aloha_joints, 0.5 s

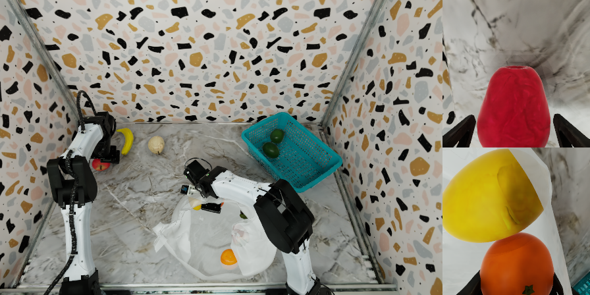R joints 44 114 81 -46 15 -34, 324 -51 41, 31 -7 -95, 92 -22 32, 61. L joints 6 145 131 -74 -21 -5, 490 414 37, 1 35 -94, 19 -92 -35, 86. Camera -121 -55 888, 63 -2 -77, -1 -100 1
[0.099, 2.538, 2.294, -1.285, -0.364, -0.087, 0.92, 0.769, 1.991, 1.408, -0.801, 0.270, -0.586, 0.65]

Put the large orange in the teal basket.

[-0.089, 2.184, 1.940, -1.259, -0.354, -0.266, 0.92, 0.706, 1.693, 1.304, -0.820, 0.264, -0.580, 0.54]
